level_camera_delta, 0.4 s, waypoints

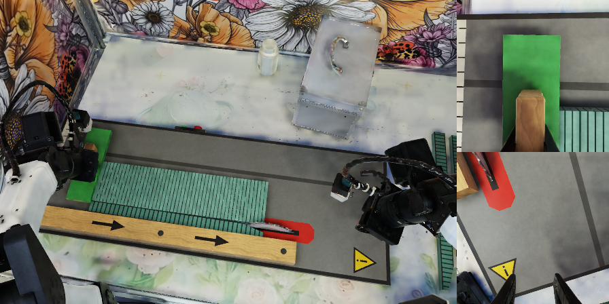R 261 758 225, -24 96 13, 48 0 88, 37. L -342 807 378, 1 89 46, 99 6 -14, 20. Camera 896, -2 89 45, 100 2 0

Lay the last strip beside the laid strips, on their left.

R500500500500500500499 L580520470488500483480
